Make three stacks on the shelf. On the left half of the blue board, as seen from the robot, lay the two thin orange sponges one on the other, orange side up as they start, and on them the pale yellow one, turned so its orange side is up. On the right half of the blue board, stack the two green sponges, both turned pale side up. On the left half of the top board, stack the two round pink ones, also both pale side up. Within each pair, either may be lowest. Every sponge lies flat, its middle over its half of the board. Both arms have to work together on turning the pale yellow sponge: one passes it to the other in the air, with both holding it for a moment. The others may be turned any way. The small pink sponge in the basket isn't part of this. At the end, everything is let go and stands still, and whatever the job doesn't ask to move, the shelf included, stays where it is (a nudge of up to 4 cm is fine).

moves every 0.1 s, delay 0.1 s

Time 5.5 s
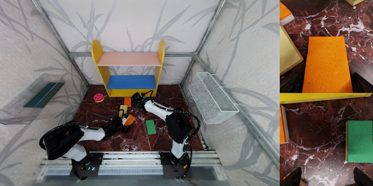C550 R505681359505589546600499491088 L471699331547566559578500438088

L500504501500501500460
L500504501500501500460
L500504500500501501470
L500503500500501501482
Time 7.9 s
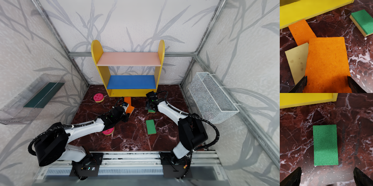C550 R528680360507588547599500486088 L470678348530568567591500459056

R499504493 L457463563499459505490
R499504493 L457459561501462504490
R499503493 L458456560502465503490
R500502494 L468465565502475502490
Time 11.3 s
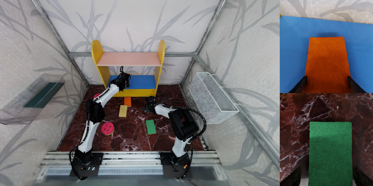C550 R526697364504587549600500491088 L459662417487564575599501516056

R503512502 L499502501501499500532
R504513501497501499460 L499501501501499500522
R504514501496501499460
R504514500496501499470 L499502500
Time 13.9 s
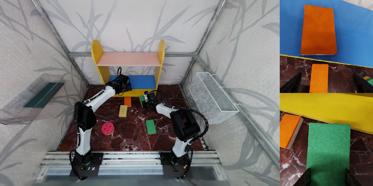C550 R508684375463570561591512541054 L466657395510576564596475515087

R446407496560453509490 L517463431459503444500
R452402488563455508490 L520454424457504444500
R460402475566458506490 L521444422458505444500
R466403466568460506490 L521437422459506444500
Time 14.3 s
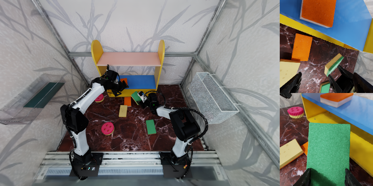C550 R495670374431538562563490577054 L467647381550578538572438532087

R474412458566465505490 L513449426461506449500
R481420454563469504490 L505462431462506455500
R488438459549478503490 L501477447470505467500
R494452467536484503490 L500483463480504477500
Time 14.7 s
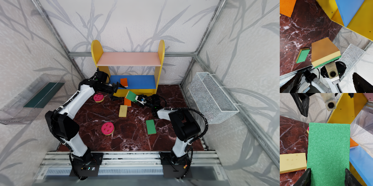C550 R487655366412508547537450578054 L467637362580558514541430558087

R497461477524491503490 L503483477490504485500
R498466484517494503490 L504483484495504489500
R499470488512497503490 L504482488498503492500
R500472489510498503490 L503484489499503493500
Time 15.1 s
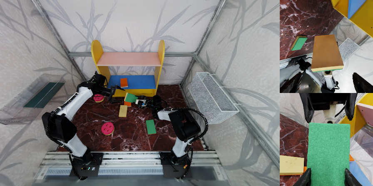C550 R486651362408500539530436571054 L467637357586550507534433566087

R500473490509498504490 L502485490499503494500
R500474491508498504490 L502486490499503494500
R500477493506499503490 L502488491499502495500
R500486495503499502490 L501492493499502497500
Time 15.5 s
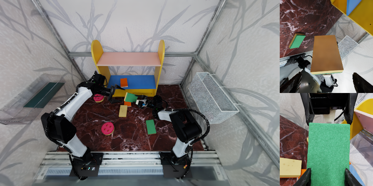C550 R486647360408496538530432567054 L467634356588547506532432566087

R499495497 L500497496
R499502500 L500501498
R499505501 L500502500
R500505501 L500502501
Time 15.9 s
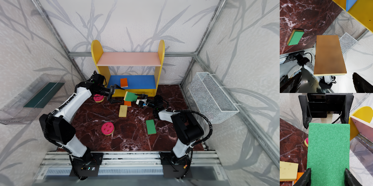C550 R486643359407493537531430565054 L467632354589545504531432566087

R500505501 L500502502
R500505501 L500502502
R500504501 L500502502
R500504501 L500501502
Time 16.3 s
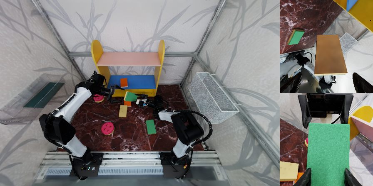C550 R486643359407493537531431565053 L467632354589545504531432567087

R500504501 L500502502
R499504501 L500501502
R499504501 L500501502
R500504501 L506502505
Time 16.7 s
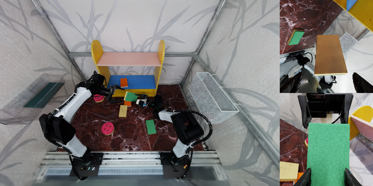C550 R486643359407493537531431565053 L467632354589545504531432566087

R500504501 L511502507500499501500
R500503501 L524505508500500501500
R499503501 L536507507501501501500
R500502500 L538510504500502501500
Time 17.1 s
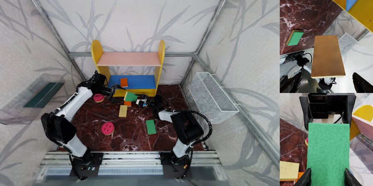C550 R486644359407494537531431566053 L471633355589545503532432566087

R500500500 L532511503
L519509504500499501500
L511507504
L505509504
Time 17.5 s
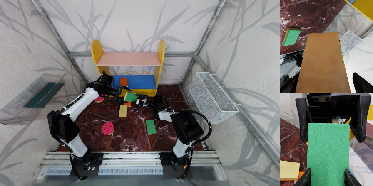C550 R486644359407495537531432566053 L480634354589545500534431564087

L503509503
L503510502498499502460
L503511502498499502460
L503510502498499501470
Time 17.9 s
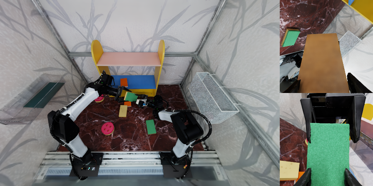C550 R487644360408494539532432566053 L480635355589545500534432565060

R497500497 L503505502500499501485
R497500497 L503505502501499501485
R497499497 L503505502501499501486
R497499497 L503504502
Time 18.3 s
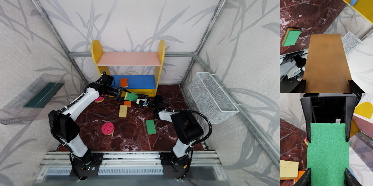C550 R487645361408495539533433566053 L480636355589545500534433566053

R498498497 L502503502
R497497496 L502502501
R497497496503498500490 L502502501
R497497496502498500490 L502501500
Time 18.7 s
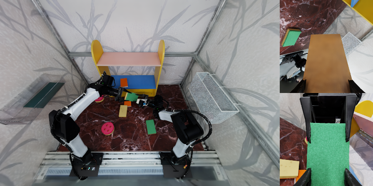C550 R488645361408495540532433567053 L481636355589545500533433567053

R497496496
R497496496
R497496495
R497496495502498501490
R497497495502498501535
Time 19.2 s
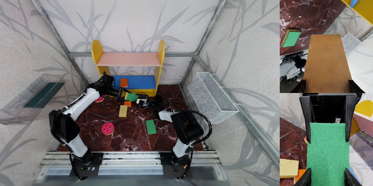C550 R488645361409496540533433566053 L481636355589546501533433567053

R498496495502498501535
R499497497502498501523
R510499509499504500500 L495497501
R520504507497505500500 L494497499
